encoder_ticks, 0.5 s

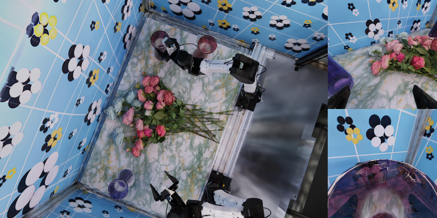R joints 4 116 68 38 26 2, 570 -345 178, 91 -39 -15, -39 -92 4, 73. L joints 27 62 32 4 53 23, 325 320 201, 85 -46 -27, -48 -88 -2, 92. Camera 405 40 1210, 2 -6 -100, -93 -36 0
2089,3367,2825,2483,2345,2072,73,2360,2750,2410,2093,2646,2305,92

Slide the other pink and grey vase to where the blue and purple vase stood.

2090,3387,2822,2549,2200,2062,63,2312,2794,2602,1537,2770,2732,93
